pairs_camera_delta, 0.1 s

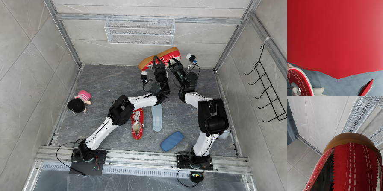R 149 -215 852, -50 -86 12, 25 -1 97, 0. L 77 -202 880, -23 -95 20, -19 -16 -97, 86. Camera 938, 0 -56 -83

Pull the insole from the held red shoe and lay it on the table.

R: position x=-1 y=+3 z=+9 rotation rx=-5.0 ry=+1.1 rz=+0.4 grip=+1 | L: position x=+2 y=+0 z=-3 rotation rx=+0.7 ry=+0.4 rz=+0.5 grip=-41
